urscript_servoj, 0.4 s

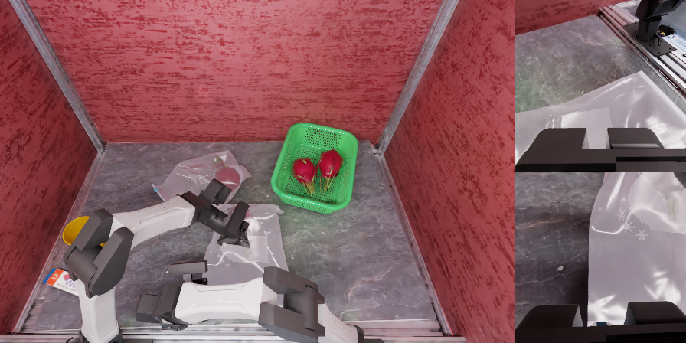R joints 83 123 94 -63 32 78, 102 76 23, 51 -9 -85, 4 -99 13, 11. L joints -37 112 76 -30 52 65, 272 -38 64, -27 -79 -55, -92 37 -8, 0. Camera -119 -61 886, 64 -1 -77, 0 -100 1
servoj([1.4426, 2.1500, 1.6437, -1.0969, 0.5501, 1.3676]) # right
rq_move(219) # right
servoj([-0.6415, 1.9538, 1.3322, -0.5181, 0.9142, 1.1349]) # left
rq_move(255) # left

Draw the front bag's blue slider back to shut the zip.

servoj([1.4441, 2.1566, 1.6351, -1.0871, 0.5481, 1.3692]) # right
rq_move(240) # right
servoj([-0.6390, 1.9872, 1.3031, -0.5228, 0.8620, 1.1376]) # left
